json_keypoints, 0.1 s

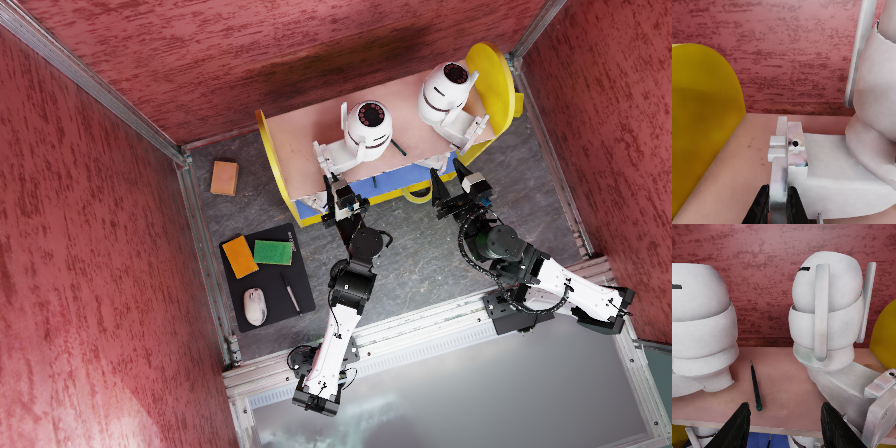R 352 -70 491, 99 13 3, 13 -99 -4, 45. L 407 159 456, 99 12 -8, 12 -99 -4, 10. Camera 186 209 1328, 14 -4 -99, -29 -96 0
{"right": {"points": [233.1, -85.6, 488.1, 347.9, -38.3, 492.7, 356.2, -102.3, 490.1]}, "left": {"points": [288.6, 144.6, 466.0, 409.1, 144.1, 455.9, 405.7, 173.4, 457.0]}}

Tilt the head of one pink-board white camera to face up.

{"right": {"points": [231.5, -76.4, 476.9, 354.6, -60.5, 479.7, 346.3, -123.5, 477.8]}, "left": {"points": [288.8, 139.8, 479.5, 404.1, 174.4, 476.7, 396.8, 193.0, 477.0]}}
